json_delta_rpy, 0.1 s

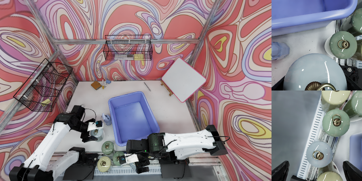R -30 -49 162, -16 37 -92, 96 29 -6, 93. L 133 201 148, 1 -51 -86, -100 -9 4, 80. Camera -125 -54 881, 64 -1 -77, -2 -100 -1

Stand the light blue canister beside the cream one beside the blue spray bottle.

{"right": {"position": {"x": -0.1, "y": 0.3, "z": 0.1}}, "left": {"position": {"x": -0.2, "y": 0.1, "z": -2.2}, "grip": 0.60}}
